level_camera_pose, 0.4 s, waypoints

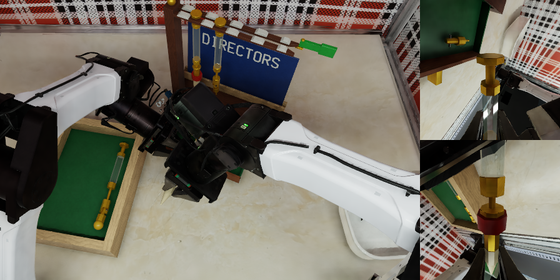R -52 605 223, -55 83 -10, 76 45 -47, 13. L -23 642 317, 82 42 -39, 49 -87 9, 14. Camera 755, 2 88 47, 100 -3 0
R487651306445583490576545453013 L494661329582542461549413509014

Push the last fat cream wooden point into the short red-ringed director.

R487652307448585493576543452008 L494660329582541461548413510000
